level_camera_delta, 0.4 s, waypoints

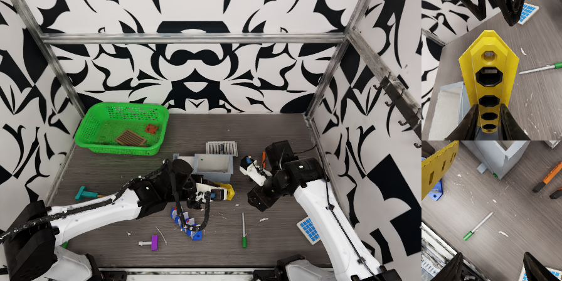R 156 688 323, -25 94 21, 72 3 70, 66. L 23 704 345, 79 54 30, -4 53 -85, 24. Camera 884, 1 79 62, 100 -1 0

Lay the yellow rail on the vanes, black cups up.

R502501504503498498501 L484542490498509547476
